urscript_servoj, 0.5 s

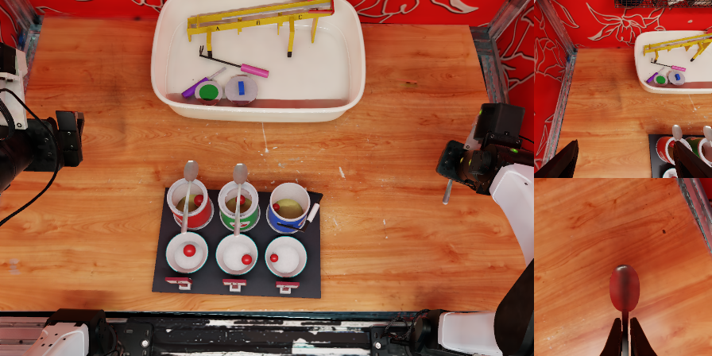R joints -11 88 55 -32 5 10, 341 -388 77, 40 -17 -90, -39 -92 0, 6. L joints 0 61 86 -64 -1 0, 275 303 347, 77 0 -64, -1 -100 -1, 81. Camera -12 18 860, 38 -3 -93, 1 -100 3
servoj([-0.1908, 1.5274, 0.9616, -0.5600, 0.0932, 0.1760]) # right
rq_move(237) # right
servoj([-0.0084, 1.0699, 1.4954, -1.1190, -0.0118, 0.0053]) # left
rq_move(21) # left

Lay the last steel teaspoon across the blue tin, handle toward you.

servoj([0.0225, 1.3463, 0.9624, -0.6927, 0.1535, 0.2840]) # right
rq_move(255) # right
rq_move(20) # left
